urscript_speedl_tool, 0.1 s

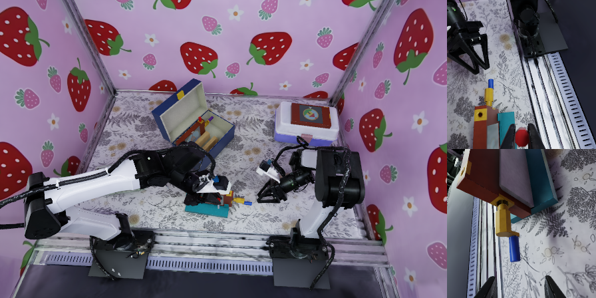R 146 836 348, -82 52 -25, 19 65 73, 44. L -11 696 281, 71 68 -18, -25 0 -97, 11. Camera 911, 1 83 56, 100 -1 0

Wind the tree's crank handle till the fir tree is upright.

speedl(in_tool([-0.013, 0.010, 0.029, 0.12, 0.04, -0.02]), a=5) # right
rq_move(133) # right
speedl(in_tool([0.000, 0.000, 0.000, 0.00, 0.00, 0.00]), a=5) # left
rq_move(255) # left
